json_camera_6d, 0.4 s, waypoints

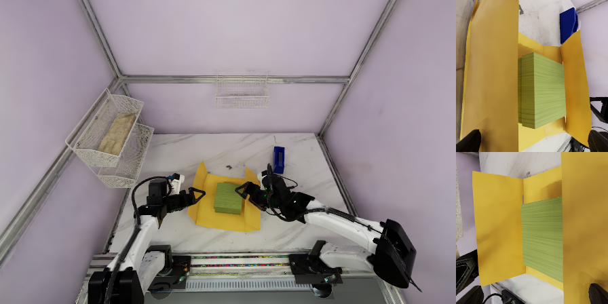R 71 181 788, -67 5 74, 64 55 54, 92. L -137 193 811, 71 -5 71, 62 -42 -66, 92. Camera 885, 1 -63 -78
{"right": {"position": [0.071, 0.181, 0.788], "rotation": [0.378, -0.834, 0.401, 0.641, 0.549, 0.537], "gripper": 0.092}, "left": {"position": [-0.137, 0.193, 0.811], "rotation": [-0.331, -0.906, 0.265, 0.625, -0.421, -0.658], "gripper": 0.092}}

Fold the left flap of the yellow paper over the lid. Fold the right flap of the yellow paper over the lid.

{"right": {"position": [0.086, 0.178, 0.784], "rotation": [0.402, -0.825, 0.398, 0.638, 0.564, 0.525], "gripper": 0.092}, "left": {"position": [-0.098, 0.155, 0.799], "rotation": [-0.362, -0.906, 0.221, 0.654, -0.416, -0.633], "gripper": 0.092}}
